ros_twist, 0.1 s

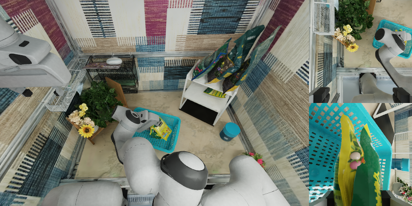R 388 60 130, 0 -74 -67, 0 -67 74, 45. L 239 373 623, 0 0 -100, -1 -100 0, 78. Camera -32 55 889, 63 -1 -77, -3 -100 -2

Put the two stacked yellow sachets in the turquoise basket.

right_twist: {linear: {x: 0.003, y: 0.000, z: -0.133}, angular: {x: -0.01, y: 0.03, z: -0.01}}
right_gripper: {position: 0.039}
left_twist: {linear: {x: 0.000, y: 0.000, z: 0.000}, angular: {x: 0.00, y: 0.00, z: 0.00}}
left_gripper: {position: 0.078}
